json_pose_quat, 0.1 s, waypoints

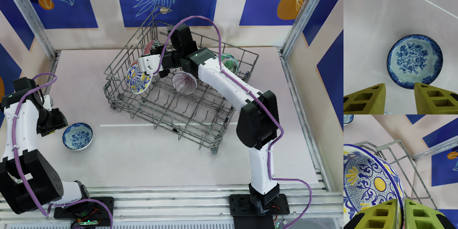R 425 95 279, 25 87 -43, 64 19 74, 6. L 247 400 154, 22 2 -98, 41 -91 8, 28. Camera -179 -4 938, 52 0 -86, -2 -100 -1
{"right": {"position": [0.425, 0.095, 0.279], "rotation": [0.085, -0.359, -0.766, -0.525], "gripper": 0.006}, "left": {"position": [0.247, 0.400, 0.154], "rotation": [0.015, 0.970, 0.215, 0.110], "gripper": 0.028}}

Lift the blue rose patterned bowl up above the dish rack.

{"right": {"position": [0.421, 0.109, 0.266], "rotation": [0.091, -0.300, -0.778, -0.544], "gripper": 0.000}, "left": {"position": [0.235, 0.404, 0.134], "rotation": [0.089, 0.969, 0.224, 0.055]}}
